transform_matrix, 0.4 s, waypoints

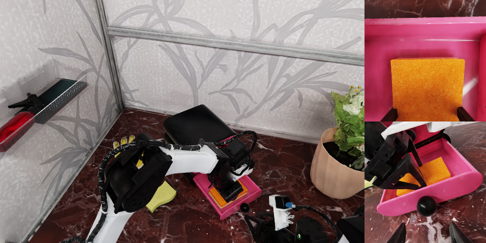R 299 -91 44, 62 71 -35, 61 -71 -36, 51. L 377 0 34, 25 -24 -94, -69 -72 0, 56. Camera -110 29 760, 72 20 -66, 27 -96 0
right matrix: 0.497 0.610 0.618 0.299 -0.010 -0.708 0.706 -0.091 0.868 -0.357 -0.345 0.044; gripper: 0.051
left matrix: 0.676 -0.692 0.253 0.377 -0.648 -0.722 -0.243 0.000 0.351 0.001 -0.936 0.034; gripper: 0.056

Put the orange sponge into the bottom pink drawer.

right matrix: 0.496 0.610 0.618 0.299 -0.011 -0.707 0.707 -0.091 0.868 -0.357 -0.344 0.045; gripper: 0.052
left matrix: 0.676 -0.690 0.258 0.377 -0.645 -0.723 -0.246 0.000 0.357 -0.001 -0.934 0.034; gripper: 0.078
